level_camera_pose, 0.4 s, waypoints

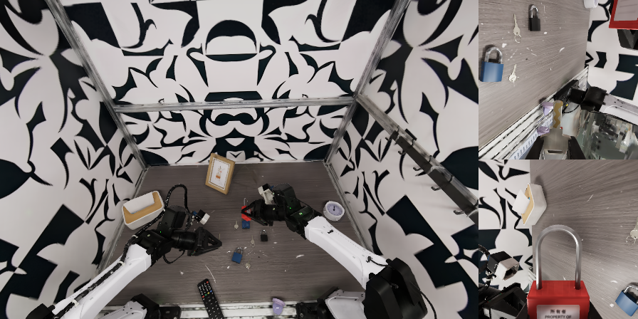R 20 667 358, -81 52 27, 55 84 2, 38. L -92 692 248, 86 51 4, 51 -86 2, 21. Camera 877, -1 72 70, 100 2 0
R505667339419552527555584502038 L477673312586551504551414502021

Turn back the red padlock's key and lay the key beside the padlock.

R510675331448582524585553500000 L468684311559580499580441503015
